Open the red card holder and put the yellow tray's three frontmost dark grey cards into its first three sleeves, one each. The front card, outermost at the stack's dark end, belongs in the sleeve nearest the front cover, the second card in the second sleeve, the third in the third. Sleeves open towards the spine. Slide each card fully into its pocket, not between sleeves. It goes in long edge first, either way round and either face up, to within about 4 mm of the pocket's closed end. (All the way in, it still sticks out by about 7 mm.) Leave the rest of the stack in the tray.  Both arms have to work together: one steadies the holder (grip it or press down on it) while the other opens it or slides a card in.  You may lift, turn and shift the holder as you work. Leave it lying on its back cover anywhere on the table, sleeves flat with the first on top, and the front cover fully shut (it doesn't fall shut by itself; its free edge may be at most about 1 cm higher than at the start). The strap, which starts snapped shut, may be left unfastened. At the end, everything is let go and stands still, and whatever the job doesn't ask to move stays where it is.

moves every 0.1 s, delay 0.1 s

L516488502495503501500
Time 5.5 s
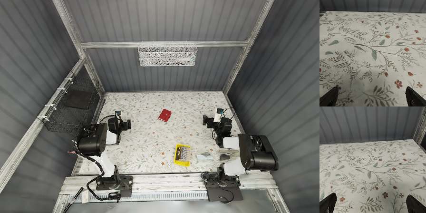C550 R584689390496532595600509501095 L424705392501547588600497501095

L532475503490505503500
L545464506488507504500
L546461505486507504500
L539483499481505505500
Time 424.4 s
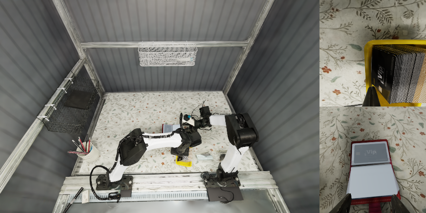C550 R534705375420559510514502599053 L524705328501599512598501481000

hold
L499486500500500500505
L499473500
L500460500
L499454500
L497466499
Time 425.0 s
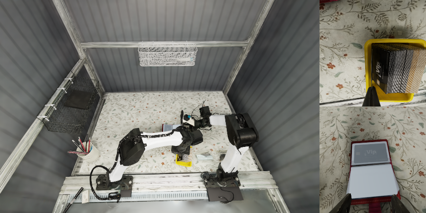C550 R534705375420559510514502599053 L525695329502599512598501481000

L494479497
L493489497
L496490499
L499490500
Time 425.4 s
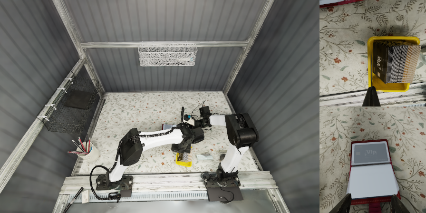C550 R534705375420559510514502599053 L523694329499599511598503480000

L500490500501500497500
L501490500501500497500
L501490500501500497500
L501490500501500497500
L501490501501500497500
L501490501501500497500
L501491500501500497500
L501492500
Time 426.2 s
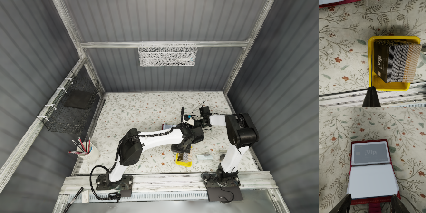C550 R534705375420559510514502599053 L523693329499599511598503481000

L501492500
L501492500
L501493500
L501493500
L501493500
L501493501
L501493501
L501493500
L501495500
L501495500
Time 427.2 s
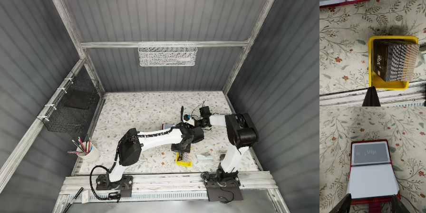C550 R534705375420559510514502599053 L523693329500599511598502481000

L501496500
L501495500
L497497510500499491500
L493498520499499484500
L491498528497498477500
L497496534497498472500
R498502500500498502500 L504497533497500469500
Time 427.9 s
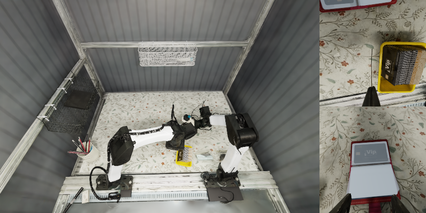C550 R534705375420559510514502599053 L515693336512599510598490486000

R497503501500497503500 L508499531498502468500
R496505501501495505500 L509499532498503468500
R495504501501494506500 L509498535498503467500
R495504501502494507500 L509497536499503466500
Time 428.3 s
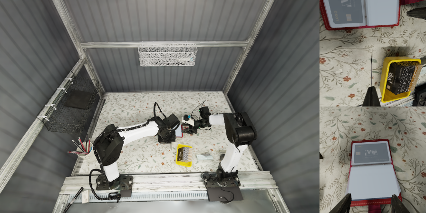C550 R533707375418557507511503599053 L510696346534594507594467492000

R494504501502493507500 L509496535500503466500
R494506500502495505500 L509495534501504465500
R495508500502497504500 L509493534502504465500
R496509500502498503500 L509493534502504464500
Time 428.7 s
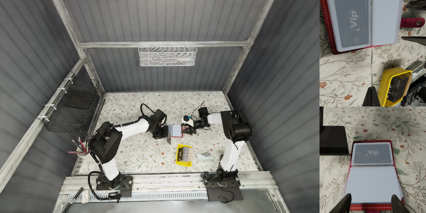C550 R532710375415553504507503600053 L505700357556582506583444498000

R497510499502498502500 L508496533502504465500
R498511497 L507503532502505467500
R498510497 L505505528502506470500
R498508496 L505502524502506473500
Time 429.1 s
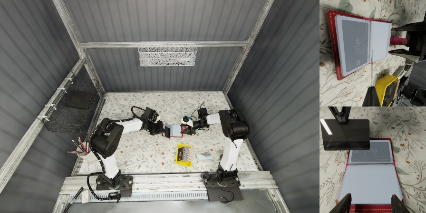C550 R532713376415552505506502600053 L502704368577564508564423503000

R499508495 L506497520503506475500
R499507495 L506495516504505478500
R499507494 L505496512503505480500
R500506493 L505497508502505483500
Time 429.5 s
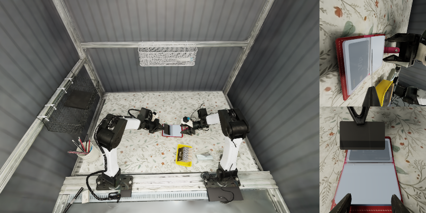C550 R532714377415552505506501600053 L502705374585553508553415502000

R500505493 L504496506502504485500
R501507493 L505498504502504488500
R501509493 L504500503502504491500
R502509493 L504502502501504492500
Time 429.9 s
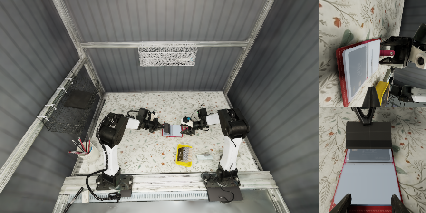C550 R532714377414551505506500600053 L502706376588546509546411501000

R502511493 L504503501501504493500
R503513493 L505502500502504494500
R503513492 L505500500502504494500
R503513493 L505498500502504494500
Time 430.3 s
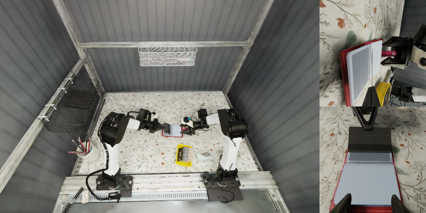C550 R532714377413549504505500600053 L502707376588546508546411502000

R503513492498500497500 L505498500502504494500
R503513492498500497500 L505498499502504494500
R503513493498500497500 L505498499502504494500
R503513493498500497500 L504498499501504494500
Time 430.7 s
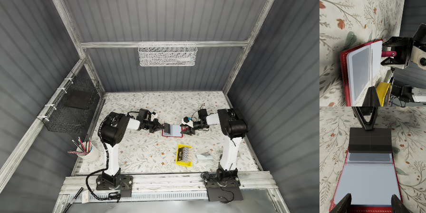C550 R532714377413549504505500600053 L502707376589546508546411501000

R503513493498500497500 L504498499501504494500
R503513492498500497500 L504498499501504494500
R503513493498501497500 L504498499501504494500
R503513493498501496500 L504498499501504494500
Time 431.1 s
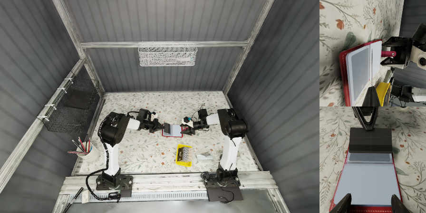C550 R532714377412548504505500600053 L502707376589546508546411501000

R503513493498501496500 L504498499501504494500
R503513493497501496500 L503498499501503495500
R503513493497501496500 L503496500502502496500
R503513493497501495500 L502496501502501498500
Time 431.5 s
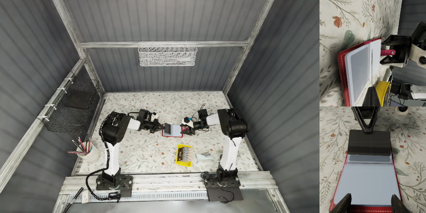C550 R532714377412548505505499600053 L503707376591542506542409500000

R503513493497501495500 L501497500
R503513493497501496500
R503513493497501496500
R503513493497501495500
R503513493497501495500
R503513493497501495500
R504513493497501495500
R504513493497501495500
R504513493497501495500
R503513493497501495500
R503513493497501495500
R504513494497501495500 L502501500
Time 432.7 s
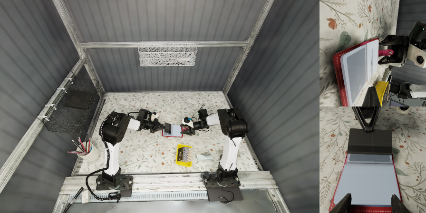C550 R532714377412548505505499600053 L503707376591541506541409499000

R504513494497501495500 L504503499
R504513494496501495500 L507504498
R504513494497501495500 L508506498
R504513494497501495500 L508509497499499500500
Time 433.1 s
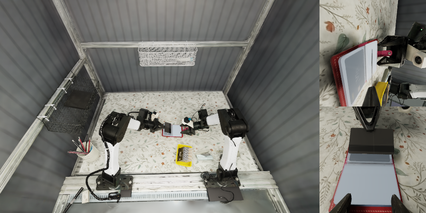C550 R532714377412547505505499600053 L504706377591540507540409498000

R504512494497501495500 L509511497
R504513494497501495500 L508512497
R504513494497501495500 L508512498499498502500
R504512494497501495500 L506510499500497502500
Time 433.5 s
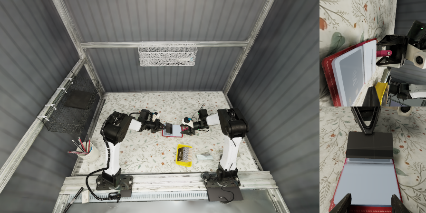C550 R532714377412547505505499600053 L506707376592539506539408498000

R504513494497501495500 L504510500500497503500
R504512494497501495500 L502509501499497503500
R503512494497501495500 L501509502499497503500
R503512494497501495500 L501509502499498503500
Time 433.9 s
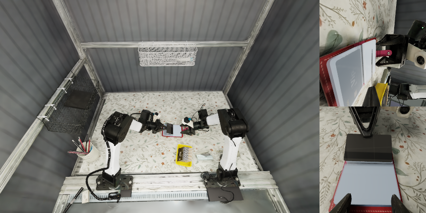C550 R532714377412547505505499600053 L507707375592539507539408498000

R504512494497501495500 L500509502500498503500
R504513495497501495500 L501509502500498503500
R504512495497501495500 L501509501500498503500
R504512494497501495500 L501509501500498503500
R504512495497501495500 L501509501500498503500
R504512495497501495500 L500509502500498503500
R504512494497501495500 L501509501500498503500
R504512494497501495500 L500508501
